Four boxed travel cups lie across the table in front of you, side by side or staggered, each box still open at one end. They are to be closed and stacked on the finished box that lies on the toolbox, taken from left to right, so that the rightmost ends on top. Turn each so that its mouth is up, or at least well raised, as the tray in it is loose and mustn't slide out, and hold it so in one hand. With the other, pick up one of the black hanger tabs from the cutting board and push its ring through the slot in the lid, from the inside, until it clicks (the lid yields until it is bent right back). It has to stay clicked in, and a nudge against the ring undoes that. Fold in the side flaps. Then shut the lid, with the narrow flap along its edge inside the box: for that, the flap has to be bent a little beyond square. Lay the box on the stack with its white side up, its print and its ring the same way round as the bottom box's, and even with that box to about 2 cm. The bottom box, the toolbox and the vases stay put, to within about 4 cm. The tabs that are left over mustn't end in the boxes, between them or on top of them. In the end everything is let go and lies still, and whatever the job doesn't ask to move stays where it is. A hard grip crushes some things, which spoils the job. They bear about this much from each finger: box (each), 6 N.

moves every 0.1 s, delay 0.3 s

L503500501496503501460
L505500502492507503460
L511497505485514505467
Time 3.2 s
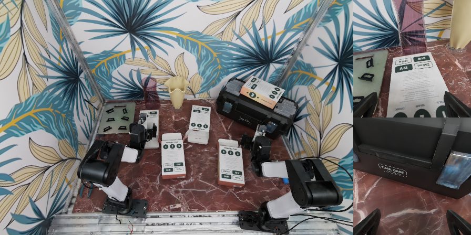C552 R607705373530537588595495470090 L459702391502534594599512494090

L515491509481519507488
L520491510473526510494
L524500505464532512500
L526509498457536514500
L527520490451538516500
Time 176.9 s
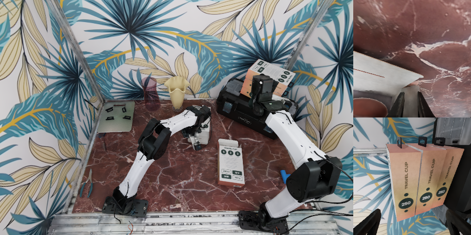C552 R605643397555534576480594472089 L519720383487596523407496464017

L504498501
L498499501
L497499501
L498499500
hold
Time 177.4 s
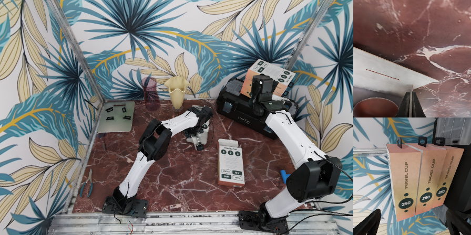C552 R605643397555534576480594472089 L522720383490596525406499465002

L498500499
L498500499
L498500499
L498501499
L498501499
hold
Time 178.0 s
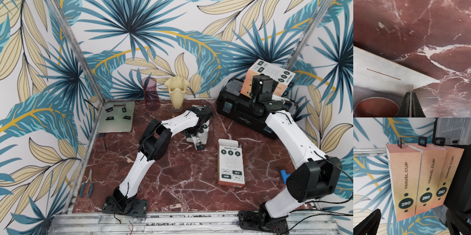C552 R605643397555534576480594472089 L522719383490596525406499465002

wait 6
L495499496
L492498493
L489496490
L486493488
L481492483
L478491481
L476490478
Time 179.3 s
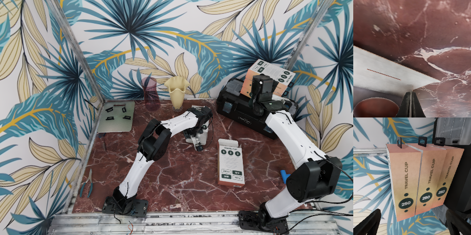C552 R605643397555534576480594472089 L521720382490596526406499465002

L477490478
L479490474501499499500
L480490470502498499500
L482491465502497498500
L483491464503497498500
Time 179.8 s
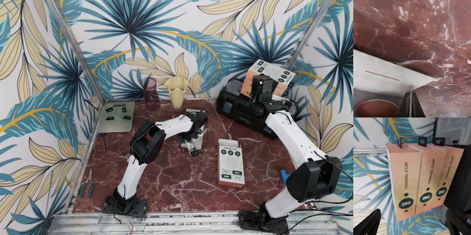C552 R605643397555534576480594472089 L513720373488597523406497465002

L486492462503497498500
L486493463503497498500
L485493463503496498500
L484494463503496498500
L483494464503496498500
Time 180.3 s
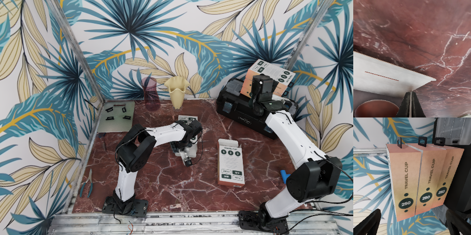C552 R605643397555534576480594472089 L504719359487597522408496462002

L484494465503496498500
L486495469503496498500
L488496473503496498500
L489496476503497498500
L489497476502497498500
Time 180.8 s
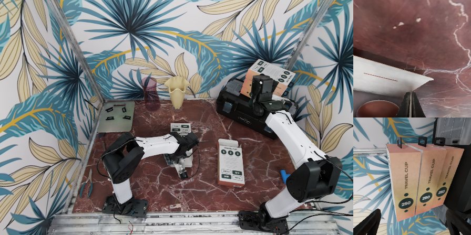C552 R605643397555534576480594472089 L497719344486597522409496458002

L493496484502498498500
L496496491502498498500
L499496497502499498512
L499496498502500499512
L500496498502500498508
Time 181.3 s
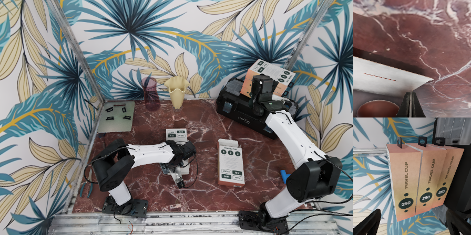C552 R605643397555534576480594472089 L493719335486596522410497456002

L501495499
L501496499
L501498500
L503489500500502500500
L505479501
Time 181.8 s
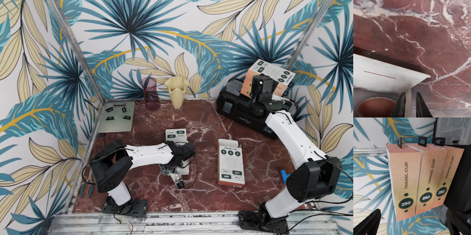C552 R605643397555534576480594472089 L492719334486596523411498454013

L509465502500504500500
L514456503501506499500
L518462501500509499517
L519472499498512501517
L527487498497517502509
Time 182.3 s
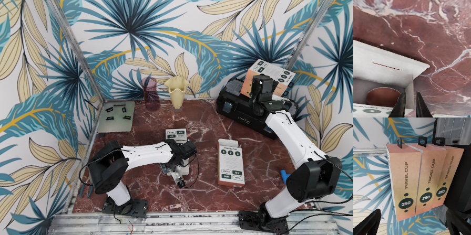C552 R605643397555534576480594472089 L494712334487596524410499456013

L535498499497521503500
L543507499496524503500
L547509500496526502500
L545506501497523499500
L542505501497521498500
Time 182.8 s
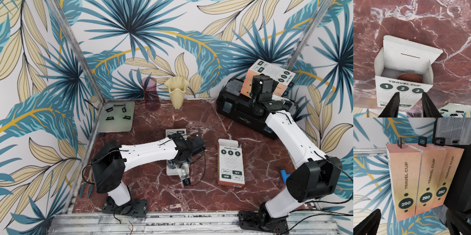C552 R605643397555534576480594472089 L504704335492596526404500471029

L529504501498515498500
L520503501498510499500
L512502501498506499500
L511502501498504499500
L510503500498503499500
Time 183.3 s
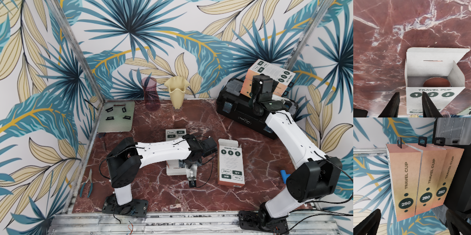C552 R605643397555534576480594472089 L516706335496597526400498493029

L509503500498503499500
L507502500
L505501500
L503500500
hold
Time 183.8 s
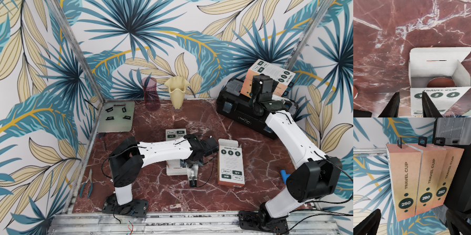C552 R605643397555534576480594472089 L518706335497597525400498497029

hold
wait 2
L500501501499495500509
L500502501498490499509
L499504501497481499505
L496505500495473499500
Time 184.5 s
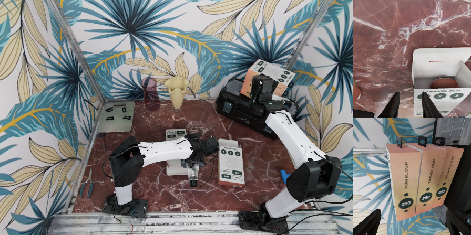C552 R605643397555534576480594472089 L519706335499597524400499498031

L495506499493465499500
L493507500492458498500
L492507500492457498500
L491506499492459499500
L492506498493466499500
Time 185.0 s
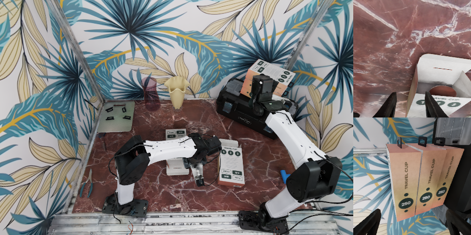C552 R605643397555534576480594472089 L521708335496598519403501476038

L493506498494473500500
L493512498496481500500
L494518499497487501500
L495521500498492501500
L496524502499494501500
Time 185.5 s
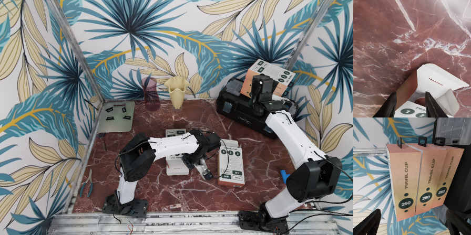C552 R605643397555534576480594472089 L521711335493599510420501440038

L498522504499495501478
L500520506499496501478
L501518507499496501488
L502517508500496500500
L501511507500497500500
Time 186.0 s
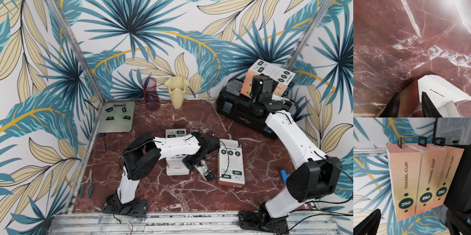C552 R605643397555534576480594472089 L521717335493599508423500436023

L500505506500497499500
L499502504500497500500
L498501504
L498501503
L497501503
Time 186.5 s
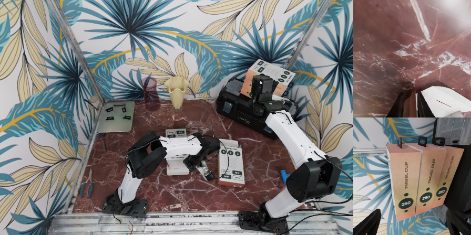C552 R605643397555534576480594472089 L522722336492599507424499435017

L498500503500497500489
L498500502500498500489
L499500501500499500495
hold
hold
hold
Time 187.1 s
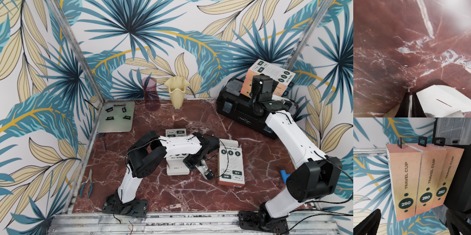C552 R605643397555534576480594472089 L522722337492599507425499433002

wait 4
L500496500499496500500
L501493501498493500500
L502486501495487499500
L501481500493483500500
L500472498489478499500
L499465497486475499500
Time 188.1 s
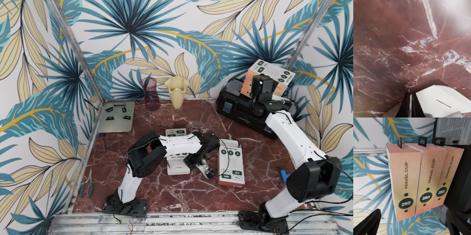C552 R605643397555534576480594472089 L523721338493600506428499430002

L497456496483475495500
L496451495480476492500
L494448494479478488500
L495443494479480483500
L495441494482483478500
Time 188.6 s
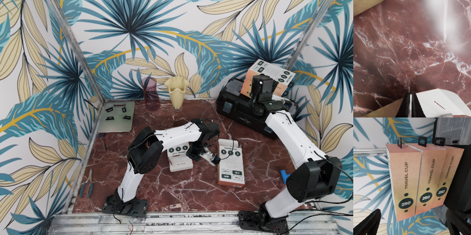C552 R605643397555534576480594472089 L526709342501600492450494414002

L496439494484484473500
L498442493487485471500
L498448493490486471500
L498457494492487473500
L500461497494488473500
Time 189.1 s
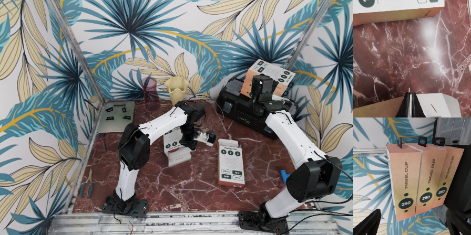C552 R605643397555534576480594472089 L522693346526593476472484405002

L501464499496488474500
L502464500497488473500
L503464501498488473500
L504463501499489473500
L504464502500488474500
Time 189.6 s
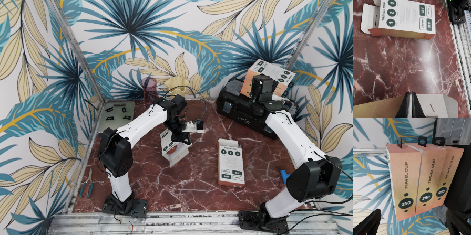C552 R605643397555534576480594472089 L517682348554581477488481403002

L503464503500488474500
L502465503501487474500
L501465504501487474500
L501465505502487475500
L501464506503487475500
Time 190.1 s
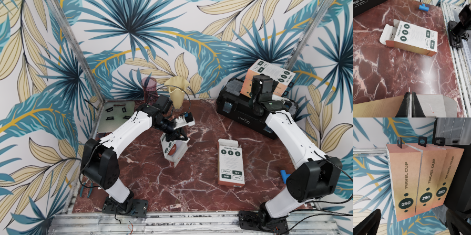C552 R605643397555534576480594472089 L514676350575566489503479402002

R492495490 L501464506503486476500
R485491479 L500464506503485476500
R474486463500499499500 L499463507504484476500
R469481450501499498500 L497462508504483476500
R471486449502494492500 L496461509504481477500
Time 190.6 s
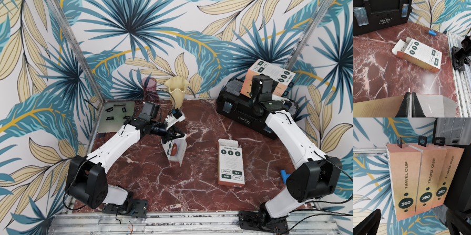C552 R604643396554534577480594472089 L510672352587549506522473406002

R475496455503490485500 L495460511504478477500
R476509463503484477500 L493461513504474478500
R472509471506479473500 L492461513504472478500
R468503475509474471500 L488459512503470478500
R465496477511471470500 L485456509503470478500
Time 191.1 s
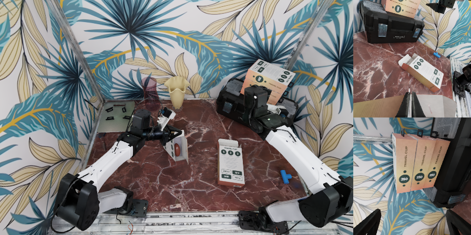C552 R590642380547530583492595471089 L507668354591531528539462416002

R461492477512469470500 L478453507503469478500
R459493477512468470500 L473452505503469478500
R457496476512467470500 L473455504503472479500
R457498474511467469500 L473459504503474481500
R455500473511466469500 L477469504503479484500
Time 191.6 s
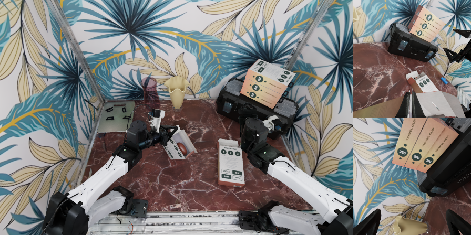C552 R579651368525514596535591478089 L502662356580519557558449436002

R454502472511465469500 L480476503503482487500
R454506471510465469500 L484487502504487491500
R453509469509465468500 L487493500505492493500
R452511467509464468500 L490503498507496495500
R453515466508464467500 L491507498509498496500
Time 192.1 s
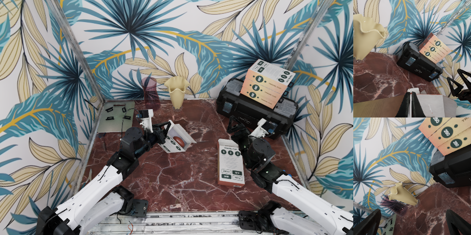C552 R566656358489504599569572505089 L495655358564511576565439454002

R454521465507465466500 L492505498511499496500
R454526464506464466500 L492500499514500496500
R455528463505464466500 L492498499513502499500
R457528462505465466500 L492501500512503503500
R460522465506467470500 L488501502511504509500
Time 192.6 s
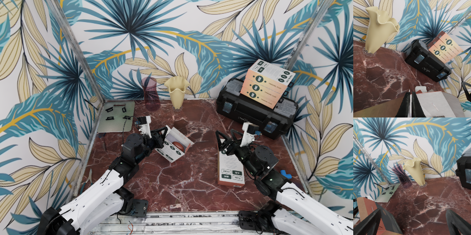C552 R551659348452507588582541541089 L491666358560513579567438459002

R463515469506470474500 L486502503512505513500
R469509481505478481500 L482503506514506519500
R473505489504484487500 L480504507515508522500
R475500499503490493500 L480505508518509526500
R476496504502493497500 L483505508519510528500
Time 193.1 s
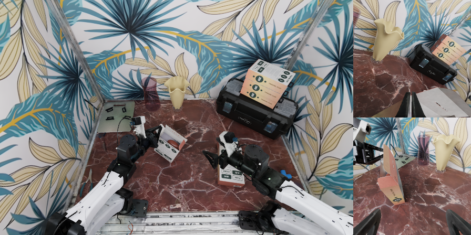C552 R536670337429528565569509571089 L484667361558509581572447455002

R475492509502495500500 L489502507520511527500
R474487513503496502500 L493500506520511526500
R472484515504497504500 L493502506518508522500
R471481516505498504500 L494504505515506519500
R471481516505498505500 L498504501510504513500
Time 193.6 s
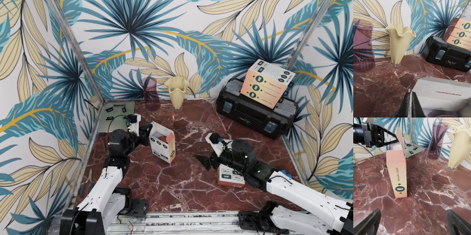C552 R528675338427538557562502578089 L473672367557515581581476447002

R472480517505499505500 L501503498506503508500
R481481513505500505500 L503503497503502505500
R488482507504500505500 L502505497501502503500
R494483503504500505500 L502505497500502503500
R494484501504499505500 L502505497
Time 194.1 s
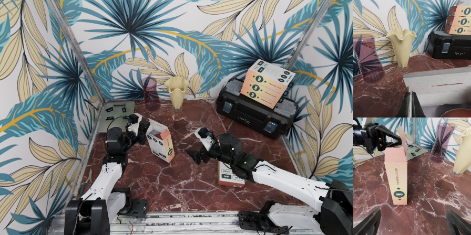C552 R518675344426539555560502580089 L470673370558514580581497442002

R494484501503499504500 L501505498
R495485501503499504500 L501505498
R495487500502499503500 L501505498
R497492500502499503500 L500505499
R498496499 L500505499
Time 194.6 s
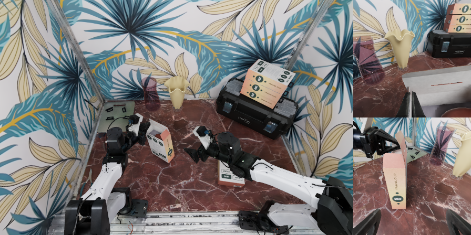C552 R517673346426536556560501580089 L470673370559514580580500440002

L500505499
L500505499
R501502499 L500505499
R501502499 L500504499
R501503499 L500504499
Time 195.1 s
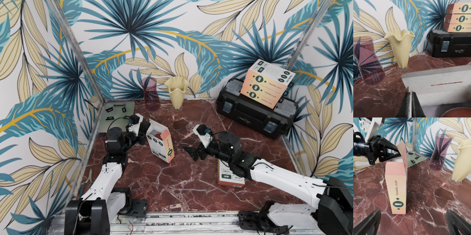C552 R516670346424532557560500580089 L470673370559514580580501440002

R501503499 L500503499
R501502499 L500503499
R501503499 L500503500
R501503499 L500503500
R501502499 L500503500
R501502499
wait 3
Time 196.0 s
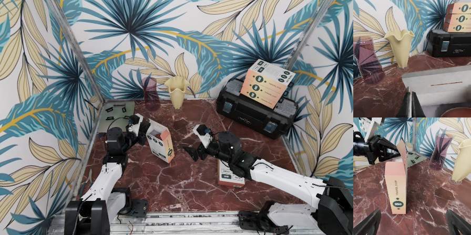C552 R516670346424533557560500580089 L470673369559514579580501440002

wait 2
R492497506497500498500
R484494512495500497500
R476491518492500496500
R472493520490500495500
R471498519489500493500
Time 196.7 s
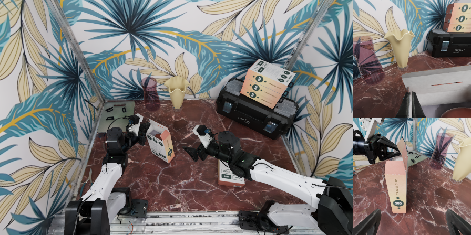C552 R515670346424533556560501580089 L470673369559514579580501440002

R472502517488499492500
R475508515490499493500
R478512513491500494500
R479516511493500495500
R478514511495500496500
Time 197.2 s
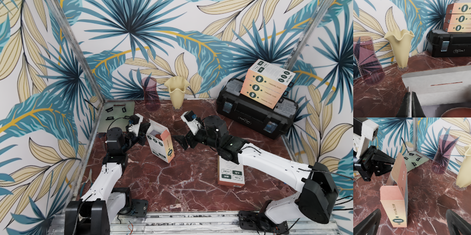C552 R504664356425539554560505580089 L470673369559514579580501440002

R479513511497500497500
R481512511498500498500
R484513510
R485513509
R486512508
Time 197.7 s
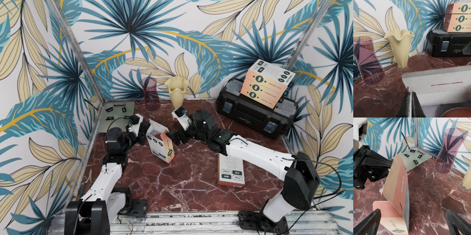C552 R497667360426545551559507580089 L470673369559514579580501440002

R485511508
R488506507
R490503506
R495494496
R499489487
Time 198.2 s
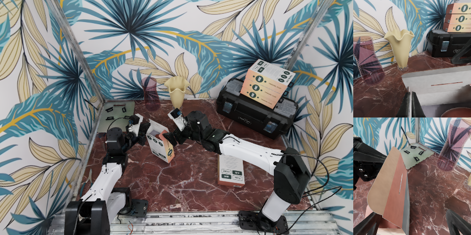C552 R493673362427547549559507580089 L470673369559514579580501440002

R503486479 L501500496497499502522
R508483473 L502499493494499504522
R509494474504502503500 L502496488491499508513
R508509476506503504500 L502494486489499511500
R505527477509503507500 L501491486488499514500
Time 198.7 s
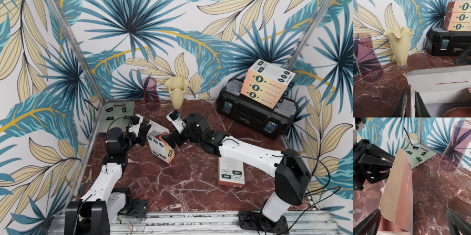C552 R492671358426546549558508581089 L470674368559517579580498440016

R502529480513504510500 L500489485488499515500
R497521485516504515500 L500486488491499514500
R496523489516504514500 L501483489495500513500
R492533499512504510500 L500482495501500509500
R487532509512504510500 L499478501506500506500
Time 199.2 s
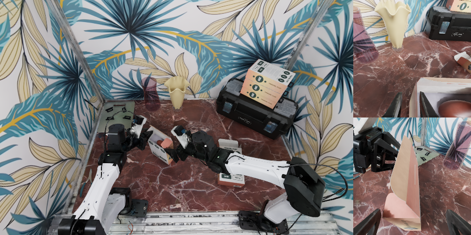C552 R495678346422535552557505582089 L471677362556542572581493441023

R482517516514504514500 L500477505509500503500
R481510517515503516500 L501476506510500502500
R482509516514502516500 L502476507510501502500
R482507515513502515500 L502476507510501502500
R486494513511502513500 L502476507510501501500
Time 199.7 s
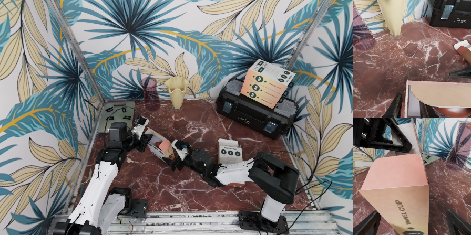C552 R492695345420522556558502581089 L471679358552553567581493442023

R492485510509502510500 L501476508510501500500
R497483507507502507500 L501478508510500500500
R498489506505502504500 L501482507508500499500
R498496506503502501500 L500487506506500499500
R498499506 L500492504504500499500
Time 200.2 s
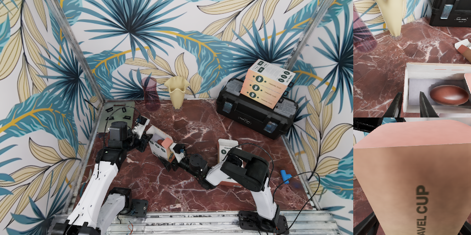C552 R487700348419507558558502581089 L472677358551553567581496441023

R499502505 L500495503
R500505503 L501498501
R501506502
R500504501
hold
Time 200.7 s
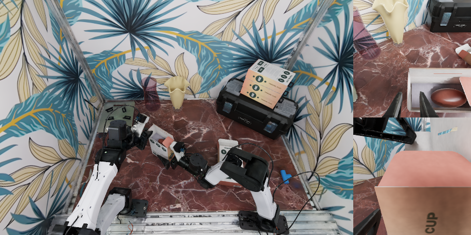C552 R486697349419502559559501581089 L472673359552548571581500441023

hold
hold
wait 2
R500501500500500500465
R500501500500500500465
R500501500500500500482
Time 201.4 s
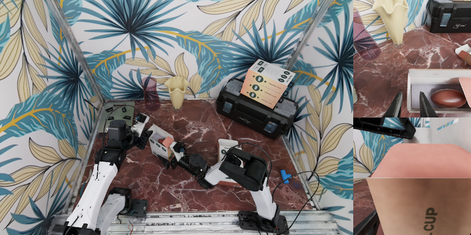C552 R486698349420502559559501580089 L472673360552548571581500441023

hold
R499501498
R499501498
R500501498 L505501497500502500500
L510501495500504500500
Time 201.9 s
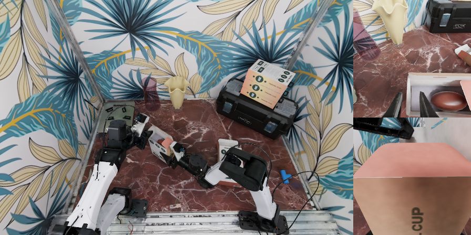C552 R487698350420502560560500580056 L472673359552548571581500441023

L514501493500505500500
L516501492500506500500
L513504493499505500500
L509508495498504501500
L506512496497502501500
L505516496495502501500
L503515496495501501500
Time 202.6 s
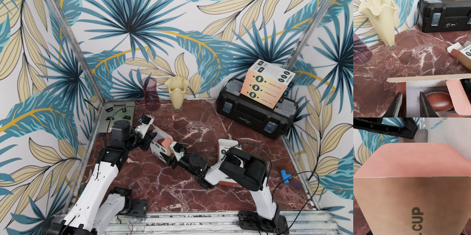C552 R487698350420502560560500580056 L477673357558548566576500435023

L501514497496500501500
L500513497497500501500
L500512497497500501500
L499512497497500501500
L499512497497500501500
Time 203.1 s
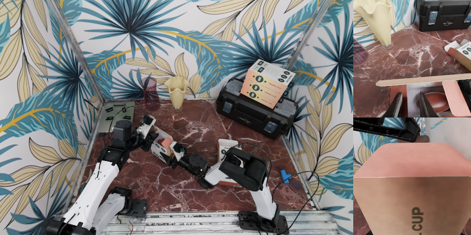C552 R487698350420502560560500580056 L479674357559549564574499433023

L499511498
L500507499
L500503500
hold
hold
hold
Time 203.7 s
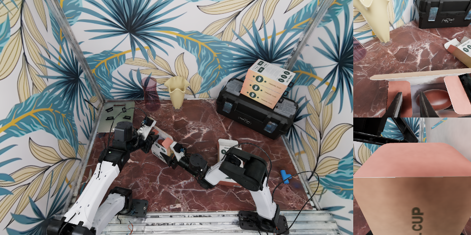C552 R487698350420502560560500580056 L479676356559551563574498433023

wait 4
L499493500501496500500
L498485499502493501500
L500481504503492501500
L501476511503491500500
L504476519503492499500
L507479523503494499500
